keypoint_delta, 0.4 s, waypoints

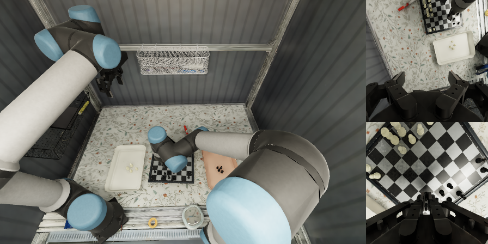R -108 805 357, 0 100 0, 72 0 -69, 6. L -301 446 550, 0 100 0, -23 0 -97, 85. Camera 876, 0 78 63, 100 1 0

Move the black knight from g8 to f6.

R500518500504499496495499505 L501500500498500500498500500
